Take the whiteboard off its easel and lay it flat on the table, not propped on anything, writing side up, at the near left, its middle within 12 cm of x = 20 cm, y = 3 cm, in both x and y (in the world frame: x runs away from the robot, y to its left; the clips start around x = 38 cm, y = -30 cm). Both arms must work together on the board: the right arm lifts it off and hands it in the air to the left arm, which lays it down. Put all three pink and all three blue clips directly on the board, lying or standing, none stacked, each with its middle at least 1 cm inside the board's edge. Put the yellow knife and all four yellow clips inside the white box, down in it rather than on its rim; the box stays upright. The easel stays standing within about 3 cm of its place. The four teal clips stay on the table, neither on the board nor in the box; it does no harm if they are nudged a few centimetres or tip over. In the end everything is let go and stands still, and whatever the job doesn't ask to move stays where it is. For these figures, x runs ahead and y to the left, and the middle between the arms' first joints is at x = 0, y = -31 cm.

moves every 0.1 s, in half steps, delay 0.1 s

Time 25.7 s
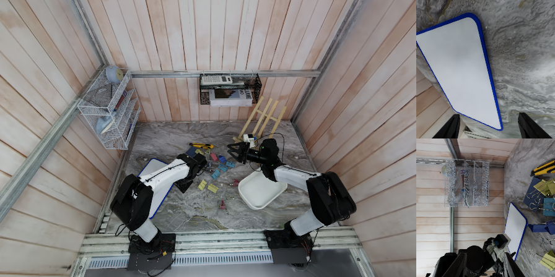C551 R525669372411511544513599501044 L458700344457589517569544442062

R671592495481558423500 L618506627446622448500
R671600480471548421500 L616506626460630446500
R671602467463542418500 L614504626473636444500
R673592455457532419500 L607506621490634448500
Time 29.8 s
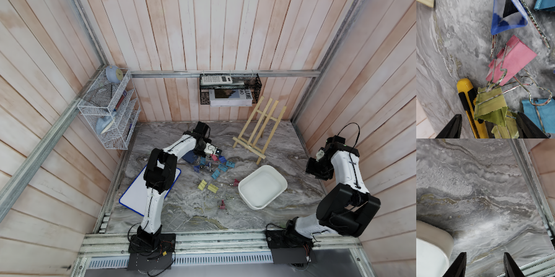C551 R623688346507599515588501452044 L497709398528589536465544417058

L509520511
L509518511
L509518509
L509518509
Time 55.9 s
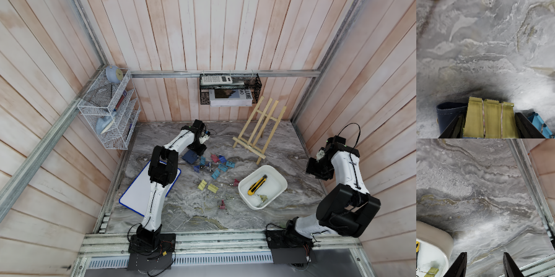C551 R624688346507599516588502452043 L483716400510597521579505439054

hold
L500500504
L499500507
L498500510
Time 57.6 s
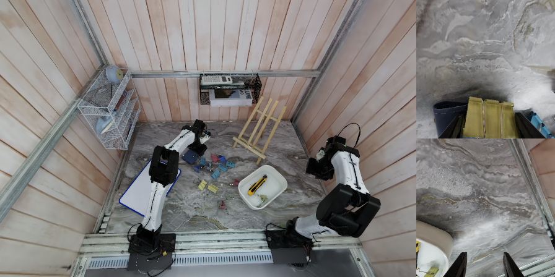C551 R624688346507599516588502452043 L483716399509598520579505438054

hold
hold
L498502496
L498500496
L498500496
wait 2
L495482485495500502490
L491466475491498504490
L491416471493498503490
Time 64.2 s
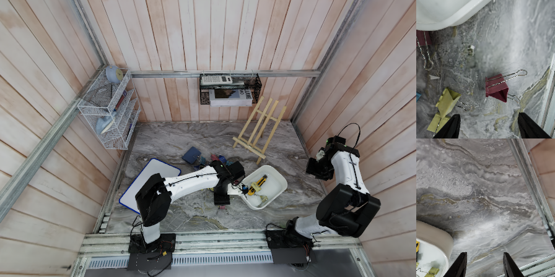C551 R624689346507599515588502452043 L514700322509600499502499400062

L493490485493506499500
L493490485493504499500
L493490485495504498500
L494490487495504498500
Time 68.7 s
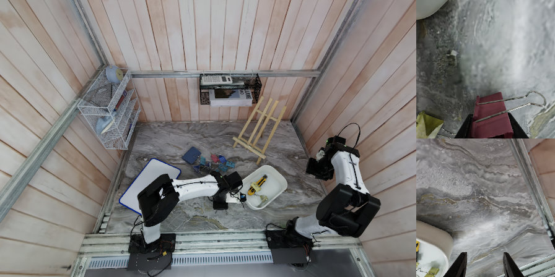C551 R624689346507599515588502452043 L514715320510600500499500400031

R493498503502498499536 L477412493496496506490
R485498507502496499536 L477370497497490503490
R453502512504484498520 L471364518501464497490
R418506524504472498500 L460372533504442494490
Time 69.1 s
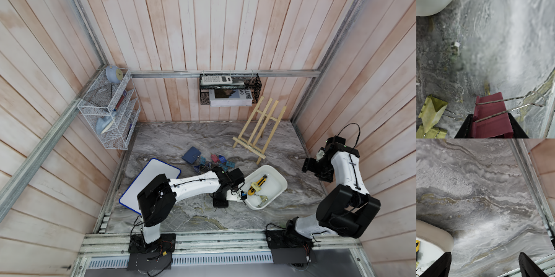C551 R623688346507599516588501453078 L514705320506600499501498400031

R382514529504460498500 L426420551502408499490
R363516533505456498500 L408458568501384502490
R355518533506456499500 L395480574499370503490
R354516531506456499500 L389488570501364502490
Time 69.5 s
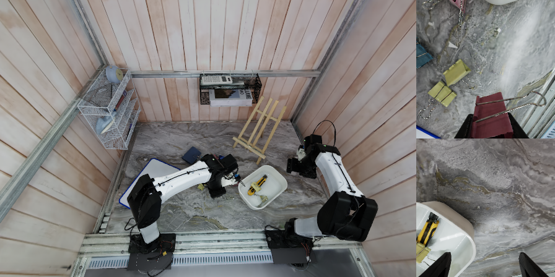C551 R602691349503598517597501477078 L505694328506600502543499410031

R353514529506458499500 L386490564501362502490
R349516526506458499500 L387490562503362501490
R343522522504456500500 L387490562505362502490
R338526520502456499500 L384490559505362502490
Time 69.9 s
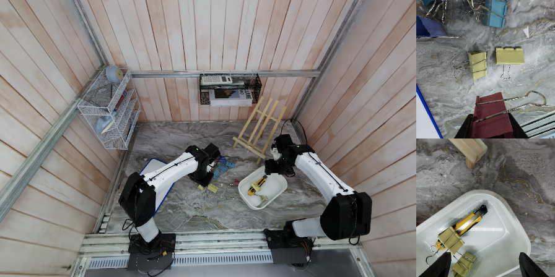C551 R576692352497598520600502506078 L488695340502600503591500458031

R333522518504454500500 L382490555506362504490
R327514521508454503500 L381490552508362503490
R323512516511452504500 L379490548509362505490
R320514509508452503500 L379492548509362505490
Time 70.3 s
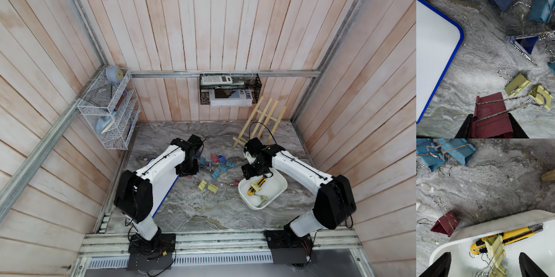C551 R549697351492598517593502536078 L470695349497600504597502526031

R320516500505450502500 L381492547509366505490
R321518493505450502500 L384494550511368506490
R326518484505448502500 L402502551513386505490
R329520476503448503500 L415512549515404504490
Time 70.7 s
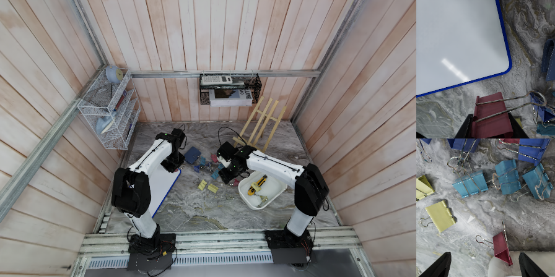C551 R521699349487598515580501560078 L452696357493600503559502581031

R351520477503454503500 L443544539514436502490
R376520479501460502500 L462572532512458503490
R419516486501474502500 L477582512506478504490
R447512493501484502500 L483578501502488504490
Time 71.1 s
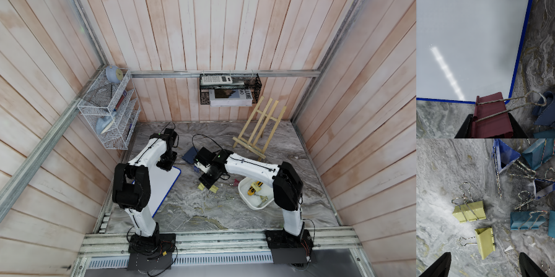C551 R498702346481597514564501577078 L445704361492600503530499595031

R474512496500490500500 L484550498502494504490
R482510499499494498500 L484526498502496504490
R484512498 L485510500503496503526
R484512498 L483506497502496504526
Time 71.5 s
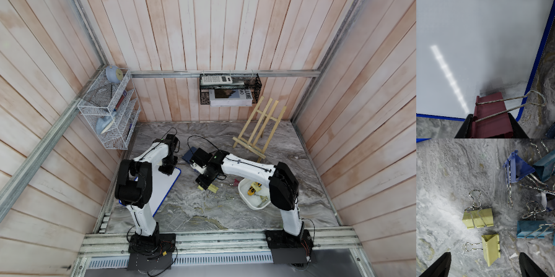C551 R495701345480597514561501579078 L445712361491600502528500596032

R486514498 L484504494500496504523
R488514497 L483502492
R490512498 L485502491
R493506499 L485502491
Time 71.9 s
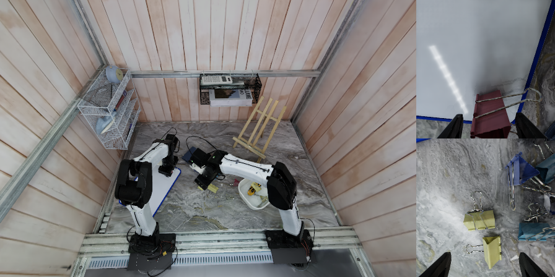C551 R494703345481597514560500580078 L444712362491600503527500596056

R494500501 L485502491
R496498502 L490500493
L495498498
L498496501
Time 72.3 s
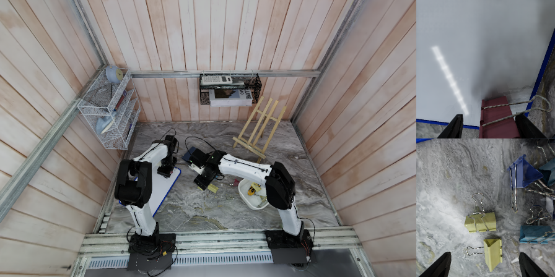C551 R493703345481597514560500580078 L443713360490599501526501597056

L501494502
L501494502
L501496502
L501496502
L501496502
L501496502
L501496502
L501496502
L501496502
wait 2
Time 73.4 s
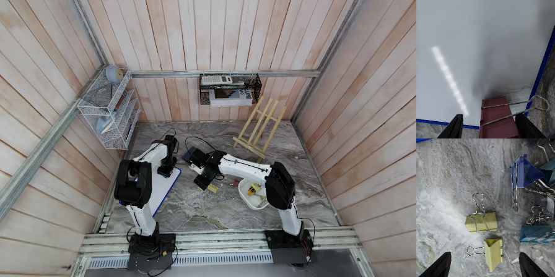C551 R493703345481597513559501580078 L443713360489599502526501597056

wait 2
R491510500501500502500 L501488493498500501500
R478520501502500504500 L502478484496500500500
R476544504 L503440477492500501500
R473562508 L506406475490500502500
R480564509 L511382486494500501500
R490562507 L512376488496500502500
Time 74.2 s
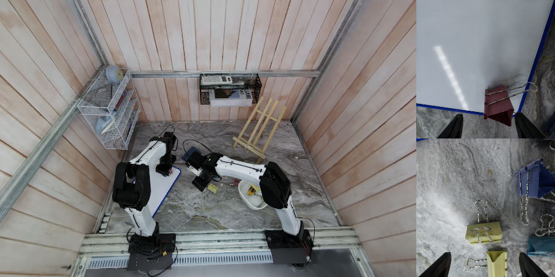C551 R490708345481597513559501581078 L442706359489599501526502597056

R495548502 L512412488496500500500
R495536504501502502500 L513446490496502500500
R495522504 L508480488494502501500
R498516501 L508494490
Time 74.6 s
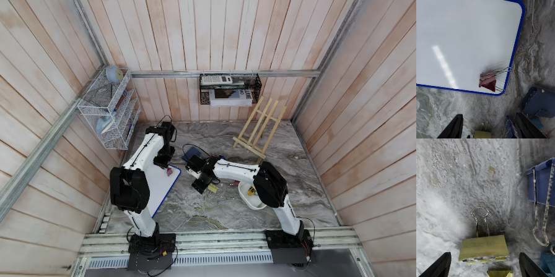C551 R489716346481597513559501581078 L443690361490599504525498597056

R502512499 L508496494
R504510498 L510496498
R504510498 L508496499
R505508498 L509496500
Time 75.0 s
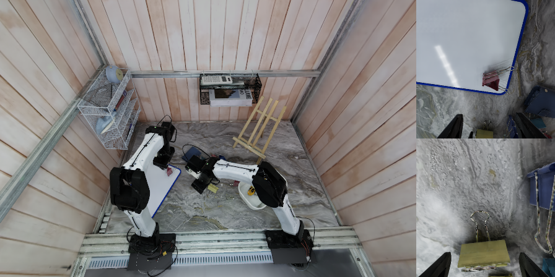C551 R489717346480597514559501581078 L443689360489599503525500597056

R505508498 L507498501
R505506498 L504500500
hold
L500504500
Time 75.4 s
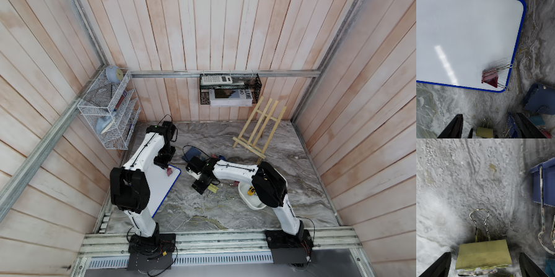C551 R489718346481597513559501581078 L444688360490599503526500597056

L500506500
L501506502
L501506502
L501506502
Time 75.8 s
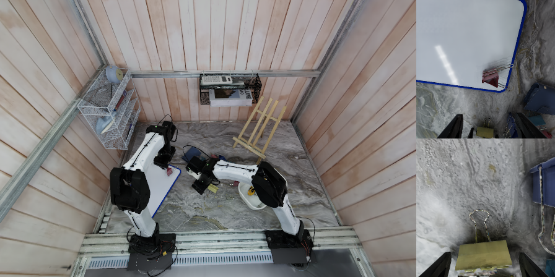C551 R489719346481597513559501581078 L444688360489599503526500597056

hold
hold
hold
hold
R500498500499500498460
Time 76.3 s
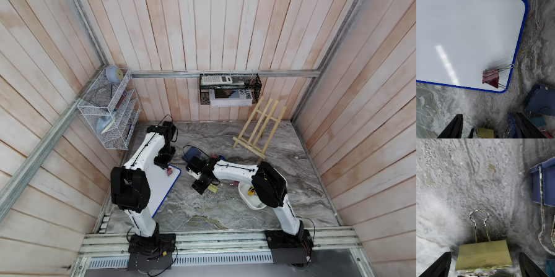C551 R489719346481597513559501581078 L444689360489599502526501597056

R500498500499500498460
R500498500500500500460
R496498502500500500460
R499498503500500500460
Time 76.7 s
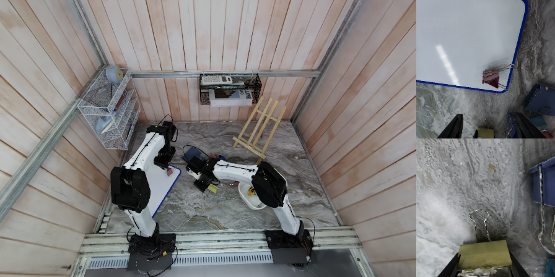C551 R489719346481597513559501581051 L444689360489599502526501597056

R498496501500500500460
R505478498499500498490
R514458492498500495490
R518414492497506497490
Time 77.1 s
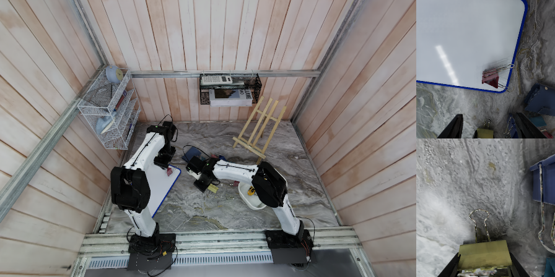C551 R489718346481597513559501581051 L444689360489599502526500597056

R522372495498510501490
R547362503499534507490 L505502502499508498508
R575368510499556512490 L512502503498516496508
R627410509493584508490 L535508509498542490505
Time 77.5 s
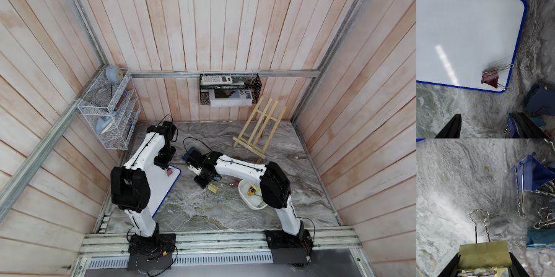C551 R492703345482597513565502576051 L445689360489599502526500596061

R666452513486606502490 L555514515495566485500
R689484505479618498490 L578520522497594479500
R689490501480622496490 L594524528497612475500
R686486493483624497490 L603524528500622471500
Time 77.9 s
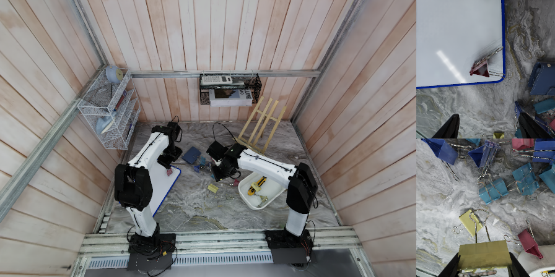C551 R513694347485598514591508542051 L451691362495600502548501588064

R685484487484624498490 L606522531504626470500
R686486480485624496490 L602522527508622470500
R685488472484624494490 L597520526511616471500
R671492471485618496490 L582514520511596475500
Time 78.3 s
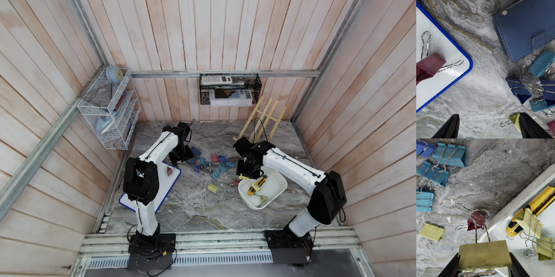C551 R542692347494599512597508479051 L465696366508600499588494547064

R662498471487614495490 L568510520512580477500
R629528479492592497490 L543504513509552485500
R599556486495572498490 L526500510506532489500
R559588491497542497490 L515496509505518491500
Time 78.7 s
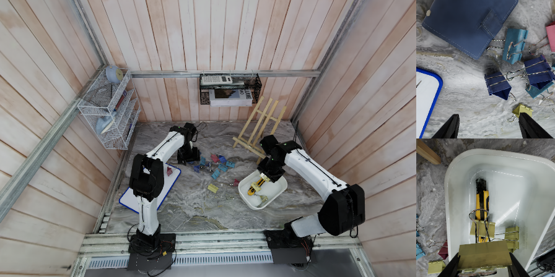C551 R568691345500600508567506426051 L475700368516599497598484508064

R531602501502522499490 L512494508504512494500
R512590503504510498490 L510494507504508494500
R508576503503506497490 L510494507504506494500
R506550504501504497490 L506496504502504495500
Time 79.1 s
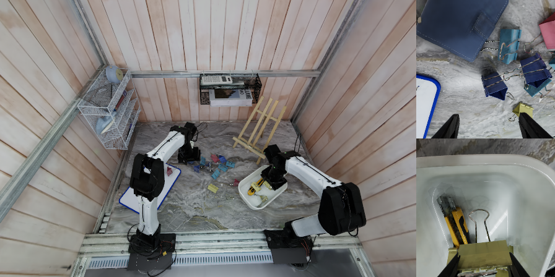C551 R576705341503600503554501416051 L476700368517598497598483502064

R506532499 L505498502
R507518497498502496514
R508514494498500496513
R507512492497500497512
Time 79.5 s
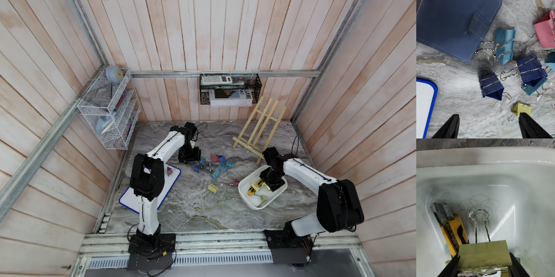C551 R575710342502600504553502415057 L478700369519598497598480500064

R509512491
R508512490
R508512490
R509510491
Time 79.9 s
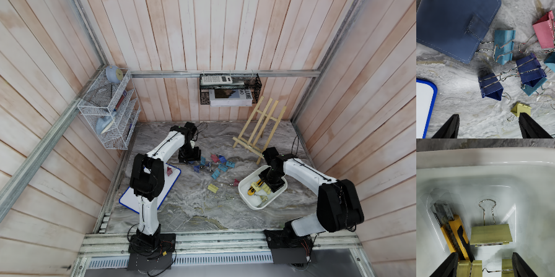C551 R575711342502600504553502415063 L478700369520598497598480500064

R508506494
R505504498
hold
hold
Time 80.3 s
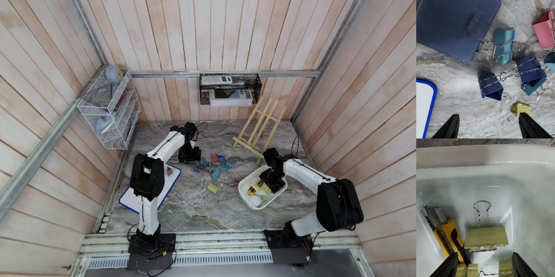C551 R576712341503600502552500415063 L478700369520598497598480500064

hold
hold
hold
hold
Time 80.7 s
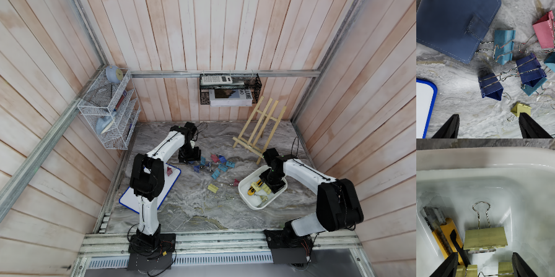C551 R576712341504600502553500415063 L478700369520598497598480500064

R500488491497500499500 L506510499504496498500
R503478483495500498500 L514520498506492495500
R504440479492500497500 L518544496505494496500
R504402479492502497500 L523552496505496496500
R499370492500502500500 L522548501505498498500
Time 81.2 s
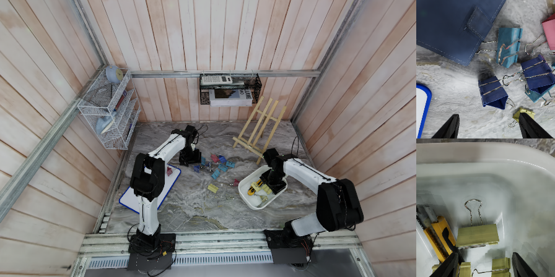C551 R577709339505600498553496415063 L478705368520598497598480502064

R499364494 L518548501
R499398492500502500500 L513542499502500499500
R499434492500500500500 L508540494498500501500
R499466487 L506530493
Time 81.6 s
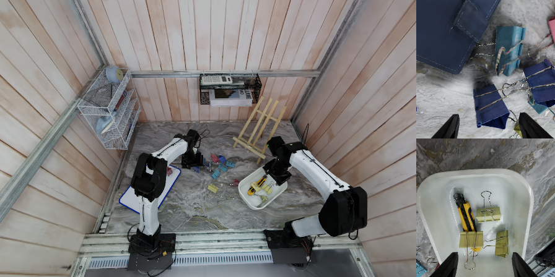C551 R577692342504600503553501415063 L481710368521598499598479501064

R497478488 L502528490495500502500
R497480493 L501524488495500502500
R497480497 L500522489495498502500
R495482498 L500520489495498502500
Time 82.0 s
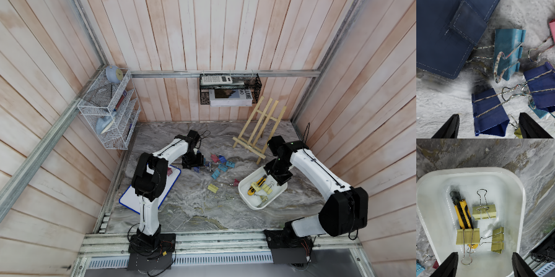C551 R577691341505600501553498415063 L481712368521598500598479501064

R496480500 L500520489493500503500
R496484500 L500518489495500502500
R497488499 L499512492
R499494498 L498502496
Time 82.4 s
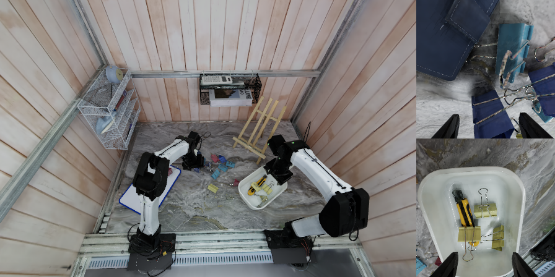C551 R576689341504600502553499415063 L481714367520598498598480502064

hold
L501496502
L499496503
L501496502
